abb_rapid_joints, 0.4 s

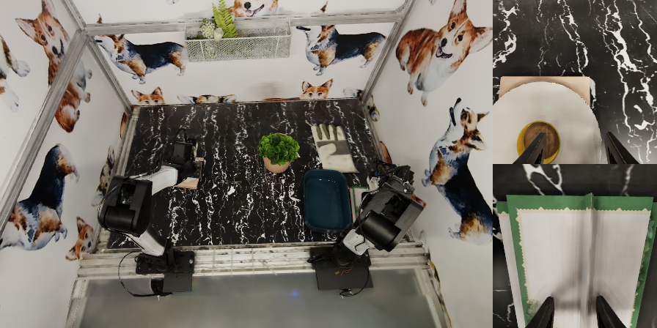R joints -46 80 36 -37 -7 -36, 180 -450 22, 18 -2 -98, -12 -99 0, 40. L joints -14 93 44 -7 -2 -3, 368 224 46, 56 -9 -83, -17 -99 0, 55. Camera -191 1 983, 52 1 -86, -3 -100 -3
T_ROB_R: MoveAbsJ [-45.5,80.3,36.5,-37.4,-7.2,-36.1], vmax, fine, tool0;
T_ROB_R: g_MoveTo 39.5;
T_ROB_L: MoveAbsJ [-14.0,92.7,44.1,-6.8,-2.1,-3.3], vmax, fine, tool0;
T_ROB_L: g_MoveTo 55.4;

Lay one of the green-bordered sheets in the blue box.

T_ROB_R: MoveAbsJ [-45.4,80.4,35.8,-38.0,-6.5,-35.5], vmax, fine, tool0;
T_ROB_R: g_MoveTo 0.0;
T_ROB_L: MoveAbsJ [-14.0,89.4,46.9,-17.3,-1.9,-2.8], vmax, fine, tool0;
T_ROB_L: g_MoveTo 56.2;
